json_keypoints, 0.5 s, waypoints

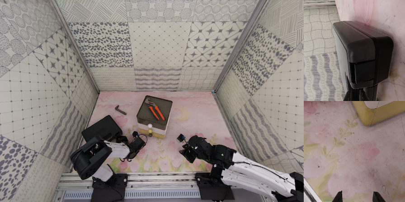R 135 -125 133, 39 44 -81, 74 -67 -1, 36. L 244 292 68, 70 65 -30, -26 -16 -95, 11. Camera -101 57 878, 64 0 -77, -1 -100 0
{"right": {"points": [89.0, -177.8, 230.3, 114.3, -106.4, 133.1, 156.2, -144.1, 132.7]}, "left": {"points": [160.3, 213.9, 103.8, 240.4, 289.2, 53.2, 248.4, 294.2, 82.8]}}

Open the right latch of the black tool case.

{"right": {"points": [88.4, -177.6, 230.3, 113.7, -106.0, 133.1, 156.0, -144.0, 132.7]}, "left": {"points": [177.1, 219.3, 101.2, 260.2, 290.7, 49.7, 267.6, 296.7, 79.4]}}
